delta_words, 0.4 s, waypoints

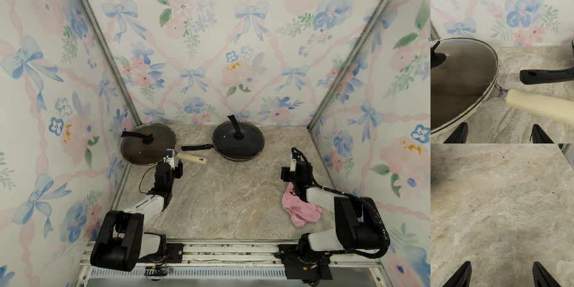R 404 813 492, 12 59 80, 99 -8 -9, 64. L -205 747 494, -3 33 94, 100 9 0, 66. Camera 882, 1 77 63, 100 -1 0

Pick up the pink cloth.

R right 3 up 14 near 26 tipnear 12 cw 1 tipleft 3 close 9 L right 50 up 20 away 18 tipnear 1 cw 7 tipleft 11 close 9
